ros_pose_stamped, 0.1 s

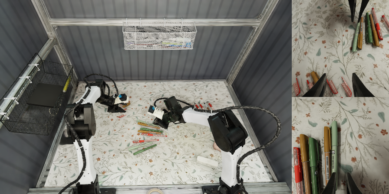R 380 -4 31, 24 60 -76, 94 -35 2, 19. L 445 184 93, 4 -75 -66, -98 9 -16, 46. Camera -134 61 877, 64 -1 -77, -2 -100 -1
right_pose: {position: {x: 0.3799, y: -0.0036, z: 0.0309}, orientation: {x: -0.770, y: -0.538, z: -0.286, w: 0.189}}
right_gripper: {position: 0.0188}
left_pose: {position: {x: 0.4448, y: 0.1838, z: 0.0933}, orientation: {x: 0.590, y: -0.695, z: 0.328, w: 0.248}}
left_gripper: {position: 0.0458}

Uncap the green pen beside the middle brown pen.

right_pose: {position: {x: 0.3777, y: 0.0019, z: 0.0317}, orientation: {x: -0.764, y: -0.544, z: -0.287, w: 0.195}}
right_gripper: {position: 0.0189}
left_pose: {position: {x: 0.4451, y: 0.1838, z: 0.0933}, orientation: {x: 0.590, y: -0.695, z: 0.328, w: 0.248}}
left_gripper: {position: 0.0462}
